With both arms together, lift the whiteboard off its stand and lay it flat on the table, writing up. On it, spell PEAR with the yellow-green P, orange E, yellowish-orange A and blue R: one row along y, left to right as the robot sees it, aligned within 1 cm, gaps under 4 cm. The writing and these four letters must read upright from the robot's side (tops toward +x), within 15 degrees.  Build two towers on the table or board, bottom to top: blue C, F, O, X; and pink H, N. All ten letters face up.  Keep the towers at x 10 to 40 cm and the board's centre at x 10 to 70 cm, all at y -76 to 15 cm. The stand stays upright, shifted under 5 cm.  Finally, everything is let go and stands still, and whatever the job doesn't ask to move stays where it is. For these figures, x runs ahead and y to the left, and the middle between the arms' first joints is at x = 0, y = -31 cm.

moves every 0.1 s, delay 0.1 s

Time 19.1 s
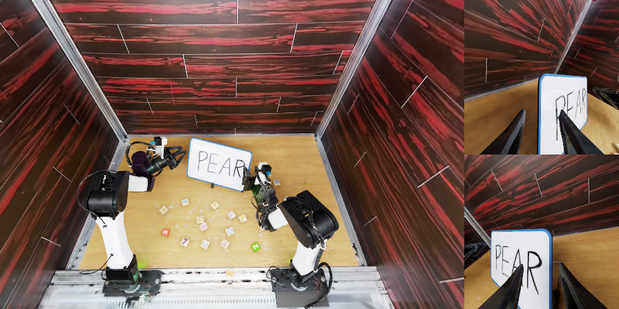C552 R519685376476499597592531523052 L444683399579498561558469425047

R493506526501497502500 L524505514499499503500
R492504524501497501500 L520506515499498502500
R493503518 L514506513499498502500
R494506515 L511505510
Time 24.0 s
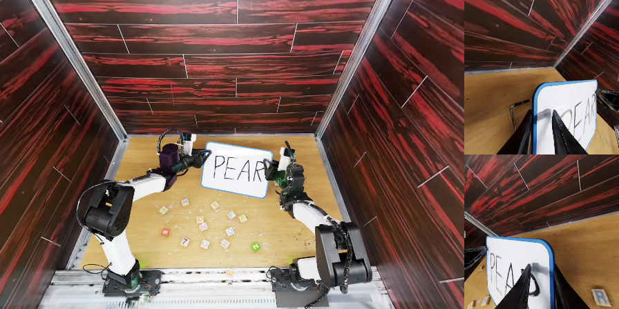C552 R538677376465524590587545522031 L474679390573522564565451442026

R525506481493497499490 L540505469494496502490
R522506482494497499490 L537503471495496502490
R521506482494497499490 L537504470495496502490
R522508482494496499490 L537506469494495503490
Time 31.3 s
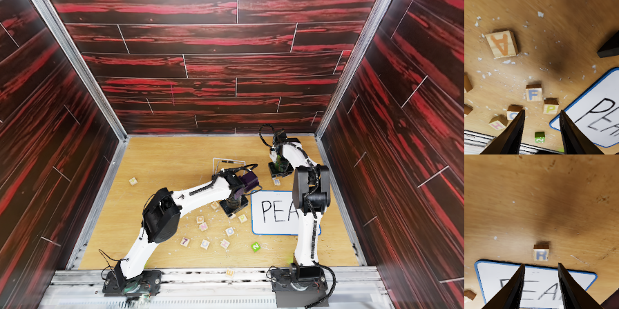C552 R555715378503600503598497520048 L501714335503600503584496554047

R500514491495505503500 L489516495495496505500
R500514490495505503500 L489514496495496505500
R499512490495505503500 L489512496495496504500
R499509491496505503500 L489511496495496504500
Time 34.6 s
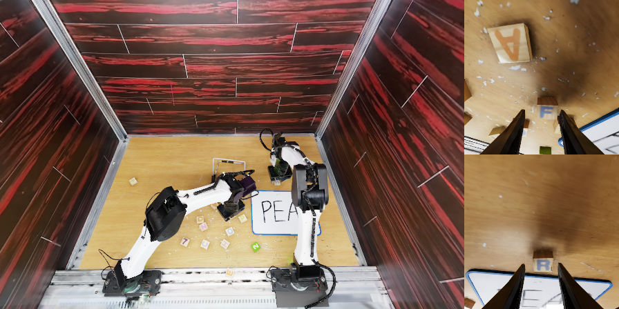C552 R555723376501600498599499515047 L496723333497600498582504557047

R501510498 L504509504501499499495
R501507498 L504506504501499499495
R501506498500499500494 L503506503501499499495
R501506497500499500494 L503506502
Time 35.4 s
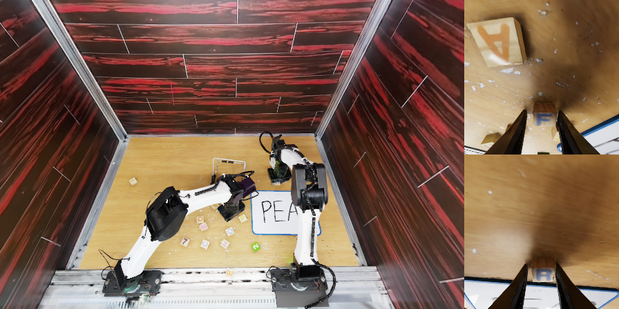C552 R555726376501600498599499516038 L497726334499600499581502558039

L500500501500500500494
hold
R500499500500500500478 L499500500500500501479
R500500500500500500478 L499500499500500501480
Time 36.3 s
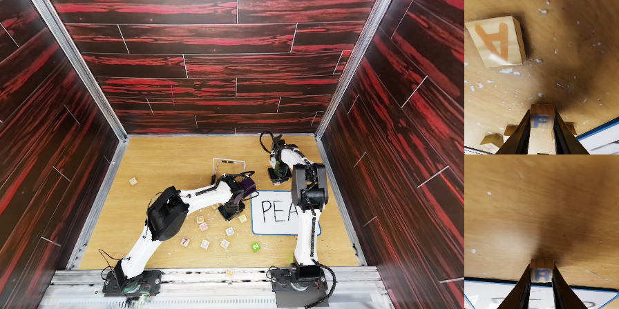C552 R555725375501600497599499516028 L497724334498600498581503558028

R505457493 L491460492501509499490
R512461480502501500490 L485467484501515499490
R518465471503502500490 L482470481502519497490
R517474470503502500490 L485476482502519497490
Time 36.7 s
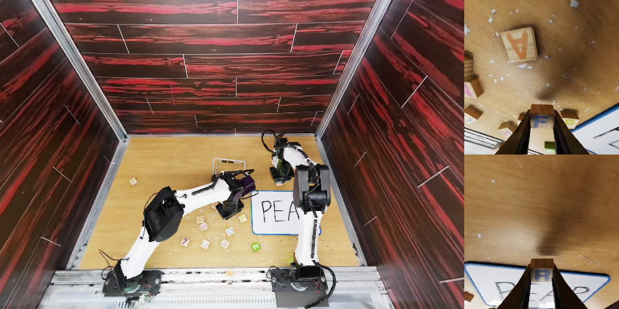C552 R558718370501600496599500514028 L493718330495600496586506551028

R518483469503502500490 L487482483502521496490
R518489471504502500490 L490485485503522495490
R516490474504502500490 L491486487503520495490
R517487475505502499490 L492484487504521493490
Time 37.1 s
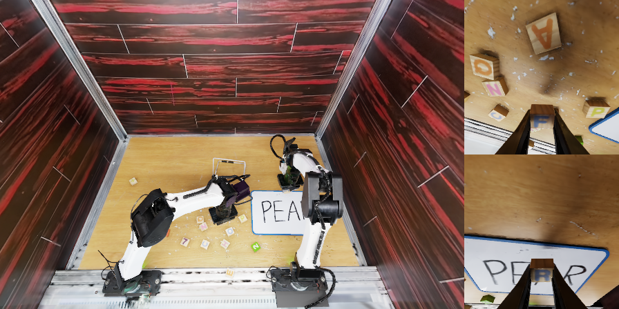C552 R564717359501600494599500511028 L487717324492600494593509537028

R518487476506501499490 L493484487504522492490
R516489476505501499490 L492485488504520493490
R518489475505501499490 L493485488504521493490
R519490473505501499490 L493486487504522493490
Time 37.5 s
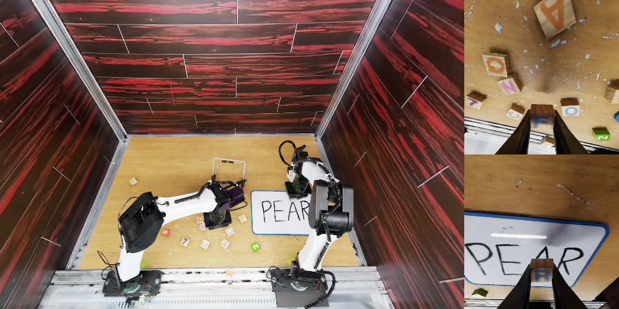C552 R570716348500600495600500507028 L482716318493600495598508517028

R517491475504501499490 L493488487504520494490
R518491474504501499490 L492488487504521493490
R519492473504500499490 L491488487504522493490
R517493474504500499490 L492489488504520494490
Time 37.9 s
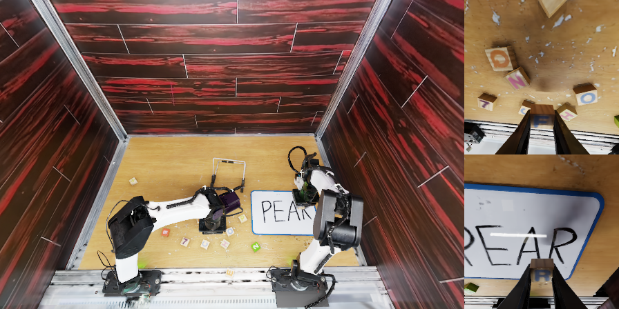C552 R575716339500600495600500504028 L477716313493600495600507501028

R518494472504500499490 L492489488504521494490
R517496474504500499490 L493491488504521493490
R516498474503500499490 L491492488504520494490
R513504482503499499490 L493495489504519494490
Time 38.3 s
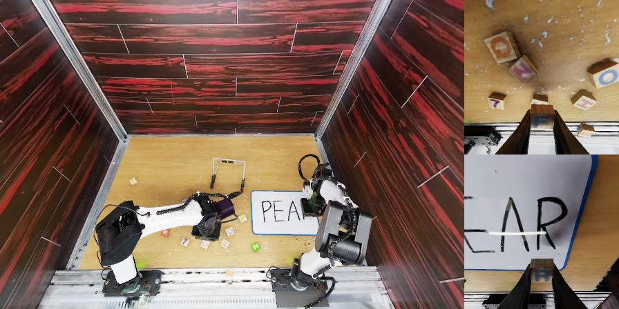C552 R582716328500600496600500501028 L472716307493600495598506483028

R508508490503498499490 L497498492504517493490
R505511494503498499490 L498501494503515494490
R504508498504499498490 L500500496503513494490
R504506501504499498490 L504499500504509493490
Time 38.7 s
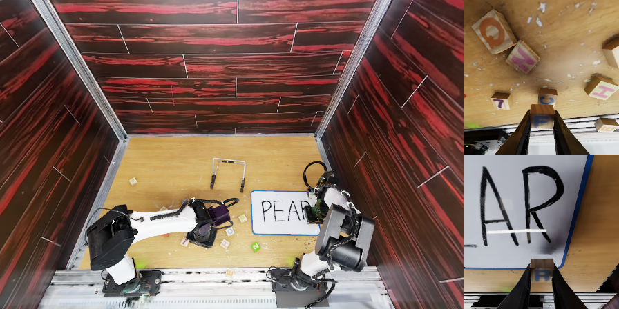C552 R584720323499600495600501501028 L468718303492600496595506469028

R503504504504499498490 L506499501504507493490
R502503504503499499490 L507500503504505493490
R501504503 L507501503504504493490
R501505502 L507503503504503494490
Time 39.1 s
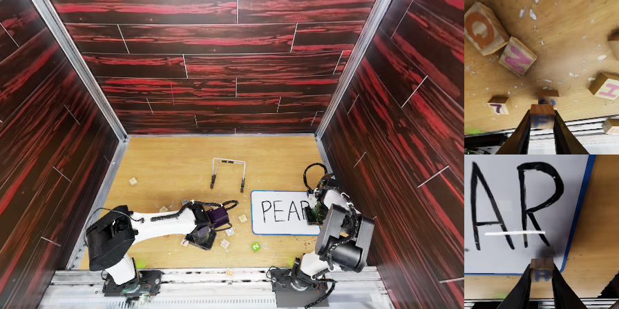C552 R585722323501600498600499502028 L468720303494600496593505465028

R500506500 L506502503503502494490
R500504500 L507500503503502495490
L506498503503502495490
L505498503503502496490
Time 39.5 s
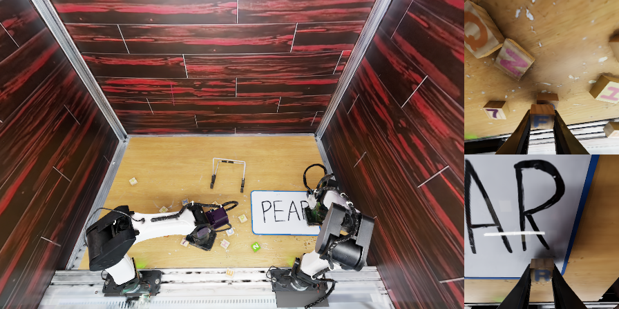C552 R585723323501600498600499502028 L468721303495600497593504464028

L504498502503502496490
L504498502502502496490
L504497501502502497490
L504496502502502497490
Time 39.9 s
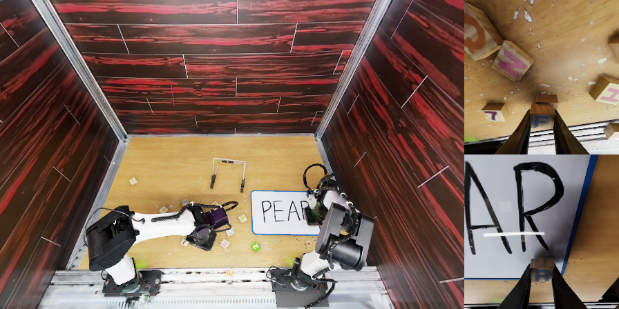C552 R585723324501600498600499502028 L468722303496600498593503464028

L503496501502501498490
L501496501
L500497501
L500499500
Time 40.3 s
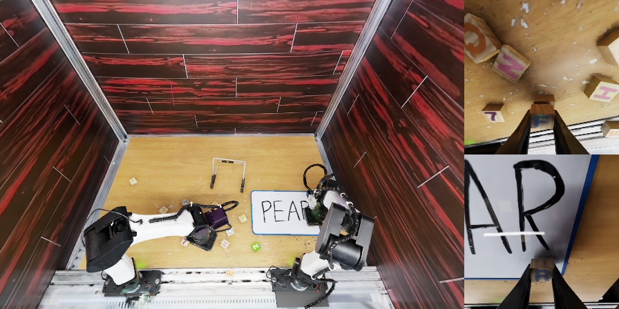C552 R585723323501600498600499502028 L469721303498600500593501463028

hold
hold
R499499500501500500517 L499500500499500500521
R500499500501500500517 L499500500499500500521
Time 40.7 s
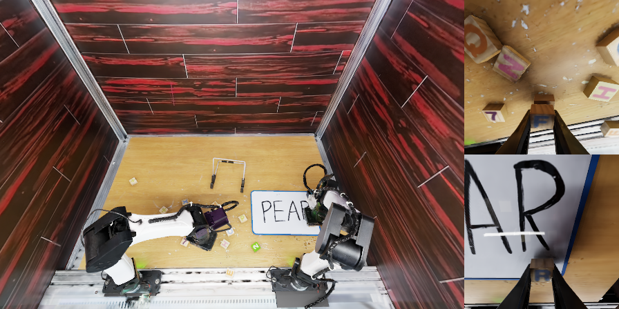C552 R585723323501600498600500502030 L469721303498600500593501463030

R500499501501500500513 L499500500499500500515
R501498502
R500498502
R500498502
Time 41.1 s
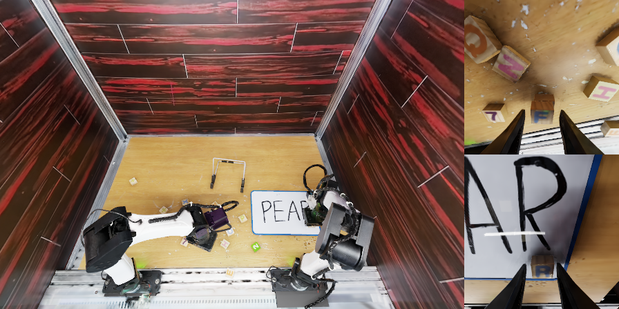C552 R585724323500600498600500502044 L469721303498600500593501462047

R500484501 L500495499
R500471501 L500489498
R489469501500494500500 L501481499
R479475501499487501500 L503473500
R466488495496480503500 L498472505500497498500
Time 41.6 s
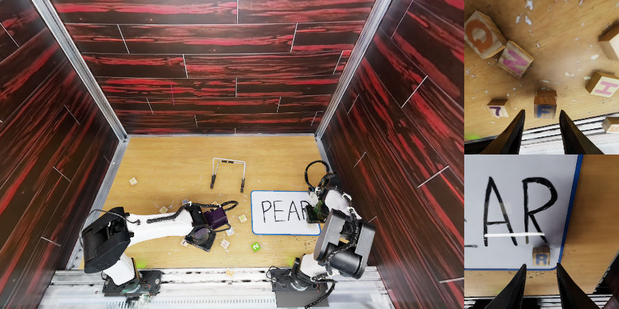C552 R584717325502600502600498504044 L469718303497600499592502462047

R460495493495476504500 L490475507500495499500
R459497493496474505500 L478484510499491500500
R459499492496474505500 L471490513499488501500
R459501491496474505500 L468495514499487501500
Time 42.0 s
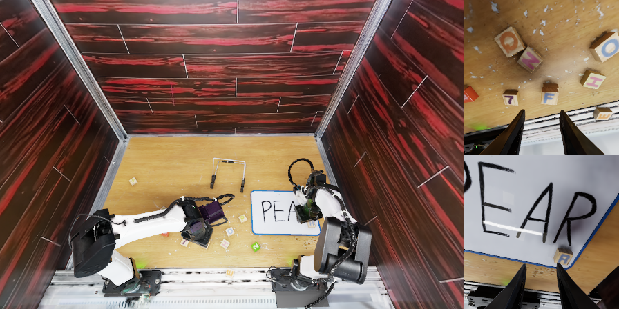C552 R572714325499600500596501529044 L466711306499600500595501467047

R459501491496474504500 L465498512499487501500
R460501491497474504500 L465499512499487501500
R460500491497474505500 L466498513499487501500
R461500490498475505500 L467498514499487501500
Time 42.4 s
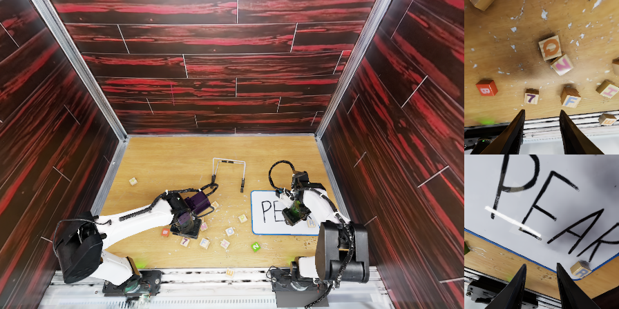C552 R559714324495600498583505555044 L455710311499600500598501482047

R460501490498474505500 L466499513499488501500
R460501490498474505500 L466500512499488501500
R461501491498474505500 L466499512499488500500
R461501492499475505500 L466499512499489500500
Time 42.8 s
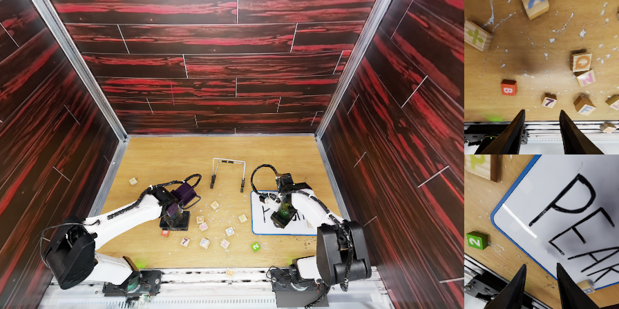C552 R544714322491600496561509579044 L443709317499600500600501500047

R461501494499475505500 L466499512499489500500
R460501496500475505500 L467499511499489500500
R459501498501474505500 L468499510499489500500
R458499500502474506500 L468499510499489500500
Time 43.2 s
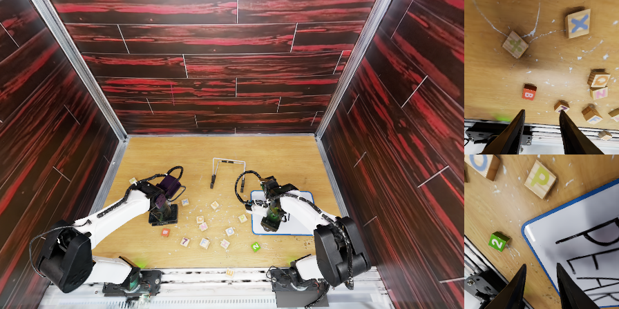C552 R534715319489599493540511591044 L433708321499600500599501513047

R458499501502474506500 L468499510499489500500
R457499501502474506500 L467499511499489500500
R457500499502474506500 L468499512499489500500
R457500498502474507500 L468498513499489500500
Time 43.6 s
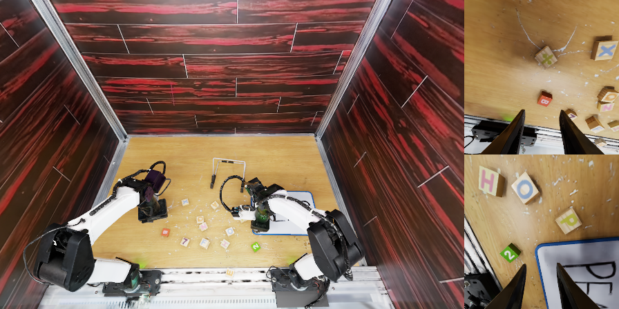C552 R520715318486599492509510599044 L420708325499600499596501529047

R457500498503474507500 L469498515499489500500
R457500498503474507500 L469498517500489500500
R458500498503475507500 L471499517500490500500
R469500499502482505500 L480499513500493500500
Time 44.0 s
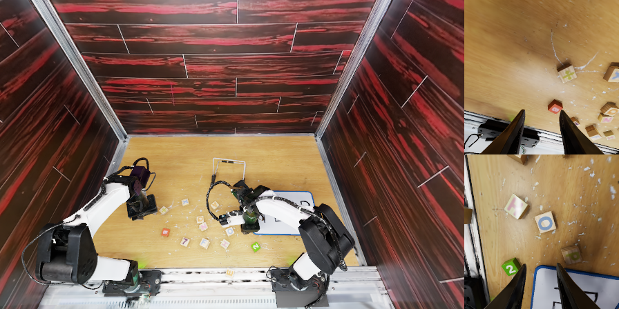C552 R507715317482598491482506598044 L410707329499600499591502542047

R473501499502484504500 L486499511500495500500
R476501498501486504500 L489500510500496500500
R475501498501486504500 L488500509500496500500
R478501498501488503500 L489500509500496500500
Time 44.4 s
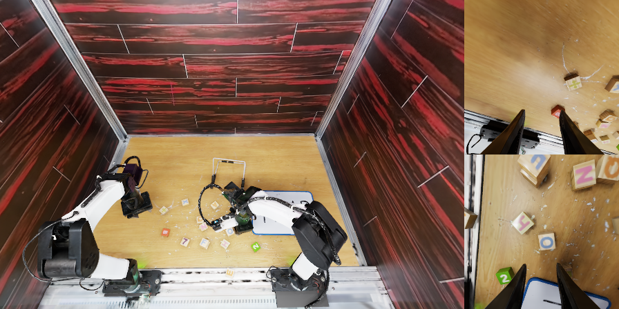C552 R501715316480598490467503595044 L406707331499600498588502547047

R482501499500490503500 L492500508
R486504499500493502500 L495500508
R490507500499495501500 L497500507
R491509499499496501500 L498500507
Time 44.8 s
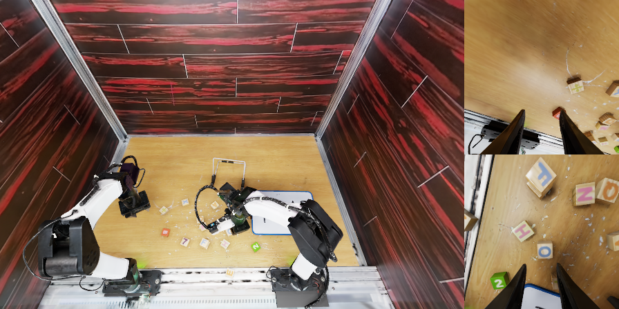C552 R498715316479597490461501592044 L404707331499600498588502548047

R492511499499497501500 L498500506
R492511498499497501500 L498500506
R494510497 L498500505
R496510496498498499500 L499500503
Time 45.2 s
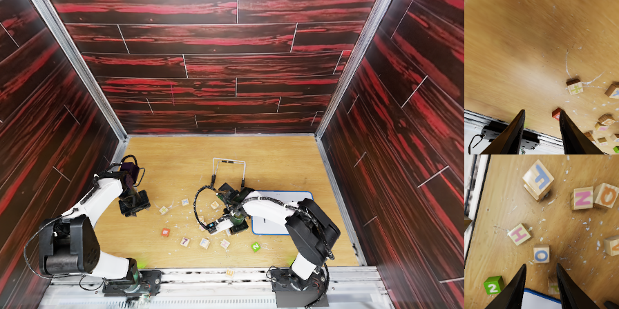C552 R496716317477597491459499591044 L404707332499600498588502548047

R498509495497498499500
R499508494497499499500
R499508494497499498500
R500507494497499498500
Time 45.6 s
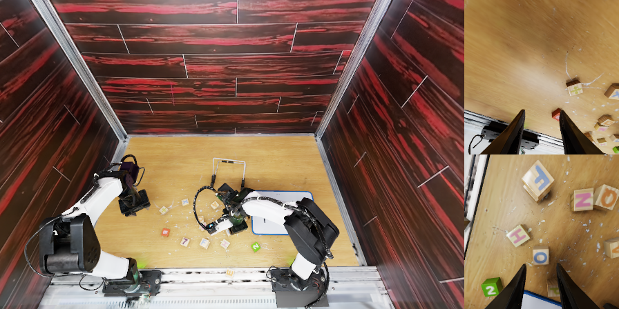C552 R495717317477597491458499591044 L404707332499600498587502548047

R500506495497499498500
R500503497
hold
hold
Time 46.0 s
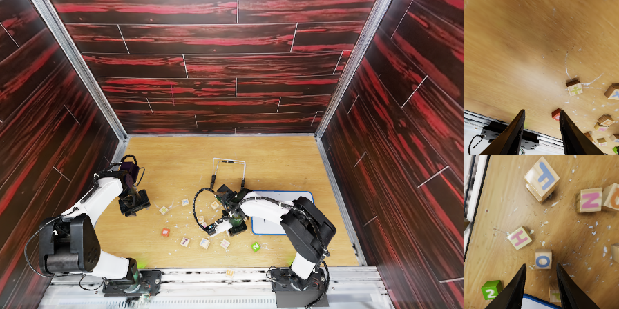C552 R495718316479597489457501590044 L404707333499600498587502548047

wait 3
R500506500
R500513501
R499517501
R500518501
R499513501
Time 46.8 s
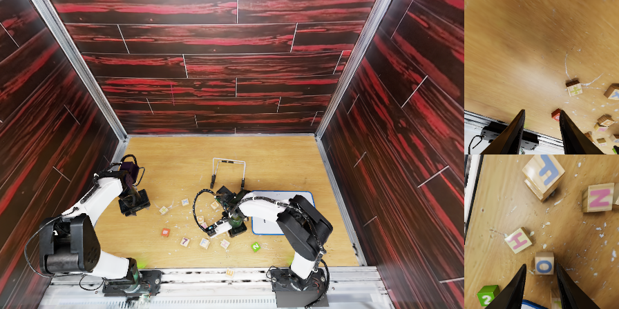C552 R495722315480597487457503590044 L404707333499600499587502548047

R498509502
R498505502
R498503502
R499502501
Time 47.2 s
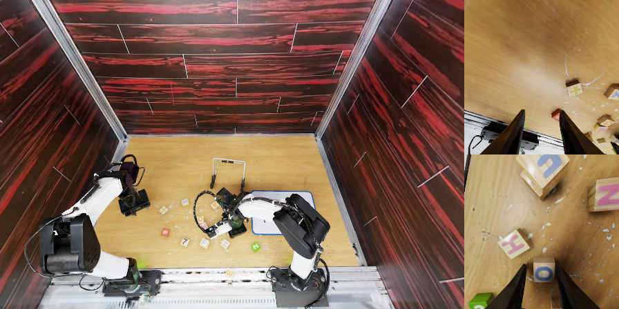C552 R495725316479597488457502590044 L404707333499600499587502548047

R500502501
R500502500501499501495
R500502500501499501495
R501501500500499500494
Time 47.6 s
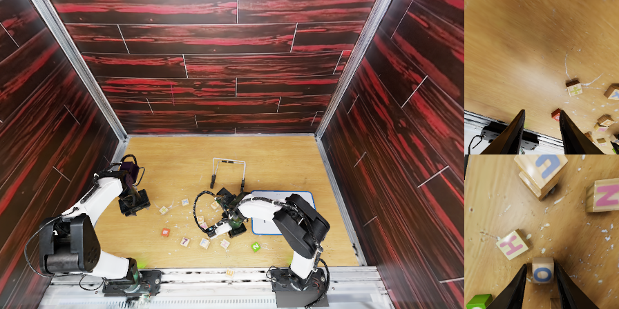C552 R495725316479597488457502590041 L404707333499600499587502548047

hold
hold
hold
R500499501500500500477
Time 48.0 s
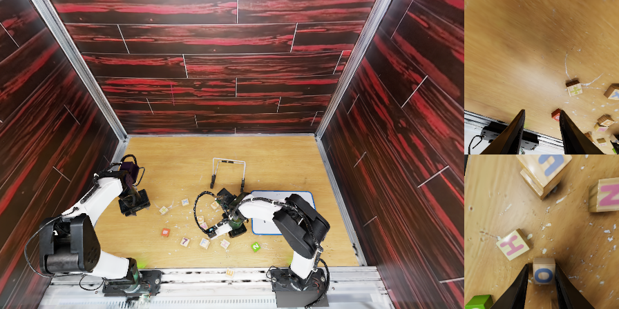C552 R495725316479597488456501590037 L404707333499600499587502548047

R500500501500501500477
R500500501500501500487
R500499501500501500488
R500487501500501500488
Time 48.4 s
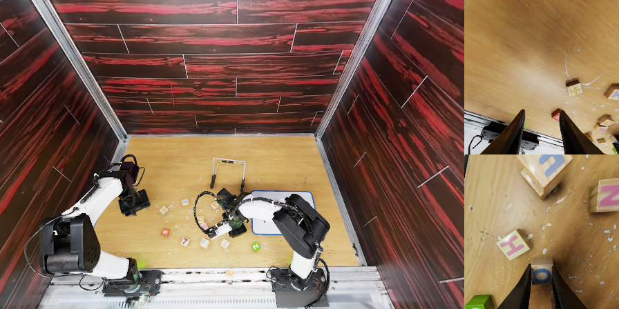C552 R495725315479597488456501590028 L404707333499600499587502548047

R499474501
R492466498501494500490
R486462495502488501490
R479469488502481500490
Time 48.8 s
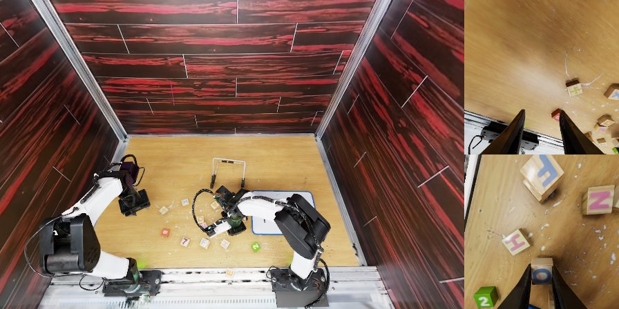C552 R494720316480597487454502589028 L404707333499600499587502548047

R478477483501477499490
R477485481500475498490
R478493481499474497490
R478496481499474497490
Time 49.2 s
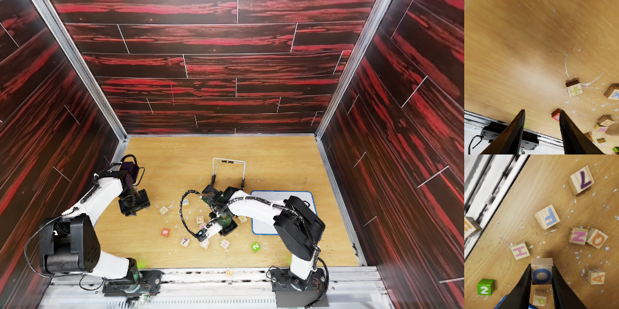C552 R483713311482597484433499574028 L404707333499600499587502548047

R477495482499473498490
R476493482499473499490
R478493483499474499490
R487495486498481498490
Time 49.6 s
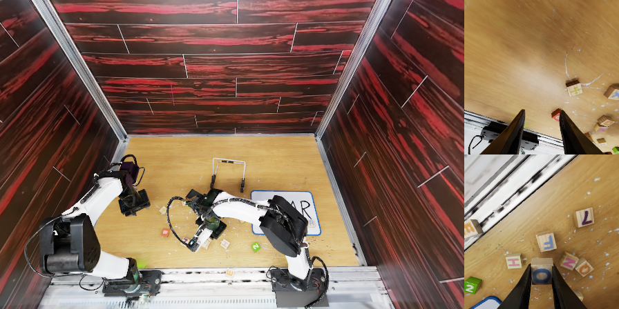C552 R473712307487597480416499554028 L404707333499600499587502548047

R492500488498484498490
R495505490498487498490
R494506490498488498490
R496507492498491499490
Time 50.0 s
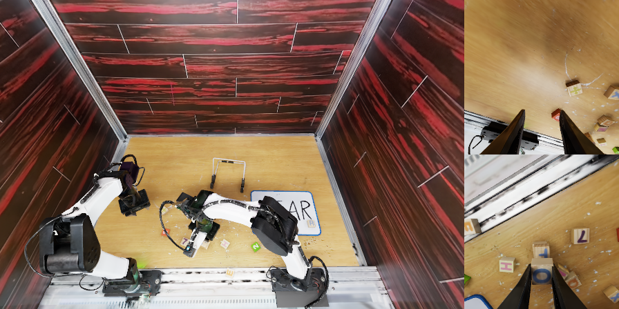C552 R470713305490597478410500543028 L404707333499600499587502548047

R498507494499494499490
R501507497499497499490
R501508497
R501510498
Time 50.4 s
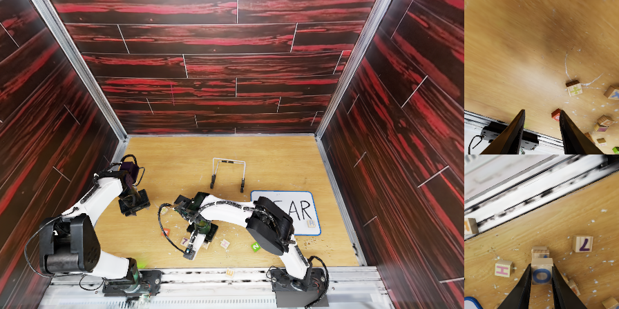C552 R469715304492597476407501538028 L404707333499600499587502548047

R501511497
R502510497
R503508497
R503505497
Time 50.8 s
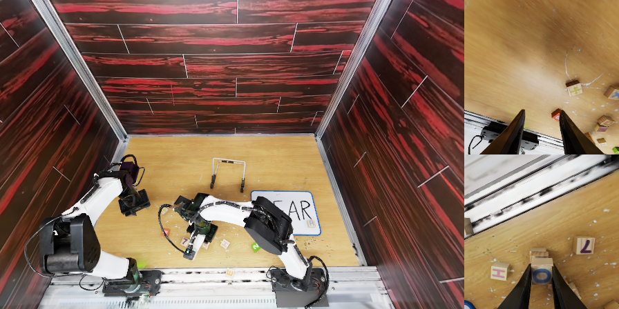C552 R468717304491597477407501537028 L404707333499600499587502548047

R503504496
R503504496
R503504496
R503503497
R502502497
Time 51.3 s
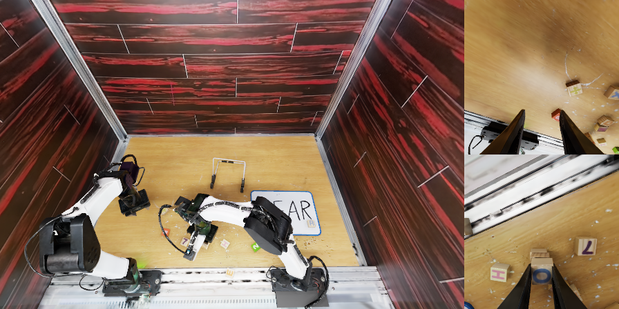C552 R469717303492597476407501537028 L404707333499600499587502548047

R501501499
hold
hold
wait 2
R500500500500500500522
